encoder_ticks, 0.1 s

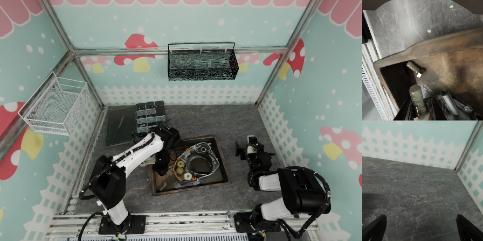R joints -4 89 12 65 -3 -9, 366 -318 112, 98 0 -21, 3 -99 15, 92. L joints -37 101 81 -81 6 -117, 207 130 118, -22 3 -98, 96 -14 -22, 23. Camera -86 55 886, 62 -2 -79, -1 -100 1
2002,3057,2186,2789,2009,1949,92,1625,3193,2971,1121,2117,716,23

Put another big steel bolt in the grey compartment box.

2002,3057,2186,2789,2009,1949,92,1623,3177,2990,1115,2133,718,0
